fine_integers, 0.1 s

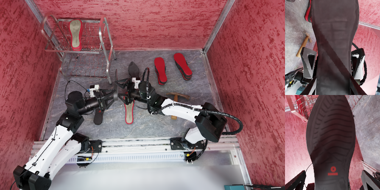R 253 86 253, 42 90 -15, -28 -3 -96, 95. L 211 106 267, 49 -86 -15, 28 0 96, 49. Camera -148 -24 955, 46 -2 -89, -4 -100 1
25333,8628,25263,-16208,5805,-1409,9453,21053,10556,26664,16001,6434,1993,4945

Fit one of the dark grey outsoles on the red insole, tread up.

25298,8635,25326,-16149,5838,-1361,9468,21042,10567,26692,16007,6445,2003,3438
